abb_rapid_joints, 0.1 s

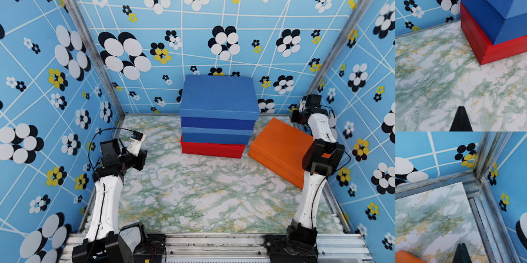R joints -17 143 135 -42 -1 -1, 607 -493 118, 61 -18 -77, -28 -96 1, 0. L joints 17 61 48 -30 33 26, 316 304 209, 73 -35 -59, -42 -91 1, 0. Camera -118 73 885, 63 0 -77, 1 -100 0
T_ROB_R: MoveAbsJ [-17.2,142.8,134.5,-42.3,-0.9,-1.2], vmax, fine, tool0;
T_ROB_R: g_MoveTo 0.0;
T_ROB_L: MoveAbsJ [16.7,61.1,48.4,-30.4,33.2,26.4], vmax, fine, tool0;
T_ROB_L: g_MoveTo 0.0;

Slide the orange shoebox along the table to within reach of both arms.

T_ROB_R: MoveAbsJ [-16.4,144.3,131.7,-39.2,-0.8,-0.9], vmax, fine, tool0;
